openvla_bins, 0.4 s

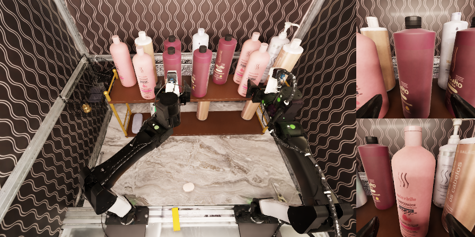R 342 -153 673, -3 -80 60, 100 -3 0, 92. L -21 -142 663, 0 -82 57, 100 -1 0, 91. Camera 907, -2 -63 -78

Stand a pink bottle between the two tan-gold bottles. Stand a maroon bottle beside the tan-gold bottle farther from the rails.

128 113 138 129 128 128 254 128 114 140 128 128 128 255
